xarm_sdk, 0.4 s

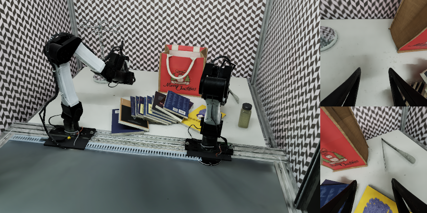R 311 -322 101, 92 5 -39, -6 -96 -27, 73. L 375 135 106, 81 -22 -54, -20 -98 9, 57. Camera -891 -226 733, 84 13 -52, 15 -99 1
right.set_servo_cartesian([311.0, -321.6, 100.9, -145.8, -61.8, -34.6])
right.set_gripper_position(660)
left.set_servo_cartesian([375.4, 134.9, 106.0, 170.6, -56.9, -3.9])
left.set_gripper_position(520)

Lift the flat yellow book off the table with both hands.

right.set_servo_cartesian([292.6, -316.4, 91.0, -146.7, -50.9, -29.2])
right.set_gripper_position(605)
left.set_servo_cartesian([358.2, 82.3, 103.6, 174.9, -46.5, -9.0])
left.set_gripper_position(429)
